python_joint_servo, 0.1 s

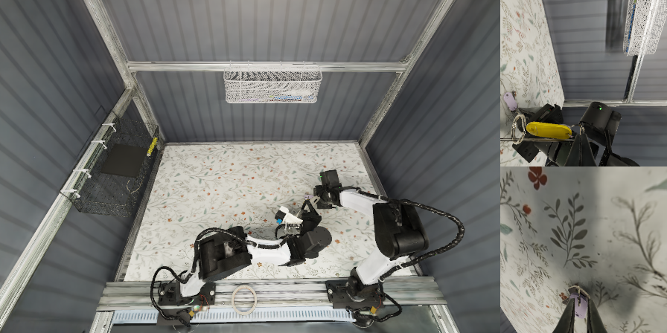R joints 10 99 52 -15 1 98, 379 -240 24, 46 6 -89, -89 -2 -46, 12. L joints -77 118 72 34 -67 -97, 265 -141 188, 98 -16 -8, 7 -8 99, 2. Camera -104 78 900, 61 -1 -79, -2 -100 0
right.servo_j([0.171, 1.726, 0.910, -0.269, 0.021, 1.706])
right.gripper.move(0.012)
left.servo_j([-1.341, 2.054, 1.260, 0.600, -1.172, -1.684])
left.gripper.move(0.002)

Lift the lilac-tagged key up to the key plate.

right.servo_j([0.178, 1.727, 0.914, -0.266, 0.023, 1.712])
right.gripper.move(0.013)
left.gripper.move(0.000)
